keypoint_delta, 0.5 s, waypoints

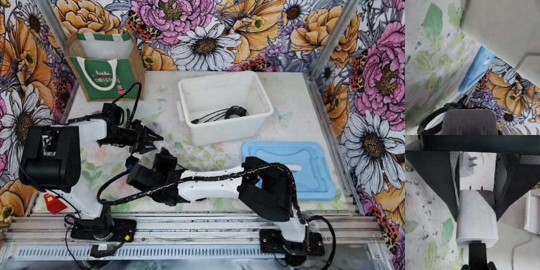R -113 725 403, -9 40 91, 27 -87 41, 12. L -141 742 457, 91 41 8, 34 -83 44, 34. Camera 844, 2 83 55, 100 -2 0

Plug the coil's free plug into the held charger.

R474509485545447524532464506 L503509495503463460534412498
